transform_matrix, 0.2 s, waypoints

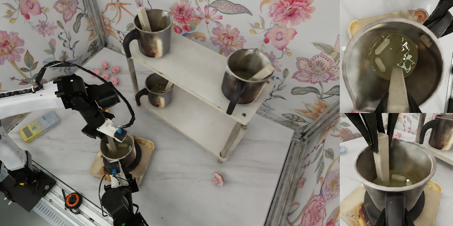R 188 -19 126, 68 67 -31, 70 -71 1, 18. L 244 72 167, -6 -24 -97, -100 0 6, 23. Camera 51 -301 880, 47 28 -84, 51 -86 0
right matrix: 0.216 0.702 0.678 0.188 0.223 -0.712 0.666 -0.019 0.951 0.007 -0.310 0.126; gripper: 0.018
left matrix: 0.018 -0.998 -0.057 0.244 -0.970 -0.003 -0.243 0.072 0.242 0.060 -0.968 0.167; gripper: 0.023

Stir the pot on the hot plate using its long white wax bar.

right matrix: 0.217 0.701 0.679 0.188 0.225 -0.713 0.664 -0.020 0.950 0.008 -0.313 0.125; gripper: 0.000
left matrix: 0.007 -0.999 -0.034 0.220 -0.967 0.002 -0.253 0.046 0.253 0.034 -0.967 0.171; gripper: 0.000
